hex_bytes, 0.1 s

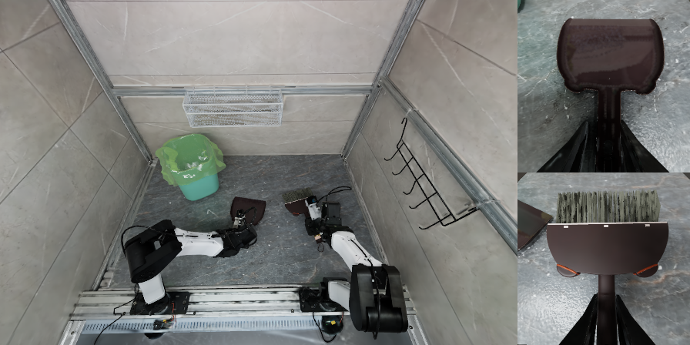R 227 838 422, -19 78 60, 95 0 31, 22. L -82 888 382, 7 79 61, 99 1 -13, 44. Camera 902, 0 77 64, 100 0 0

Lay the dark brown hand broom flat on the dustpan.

800800800800800800FFF8038017FE80080080089A
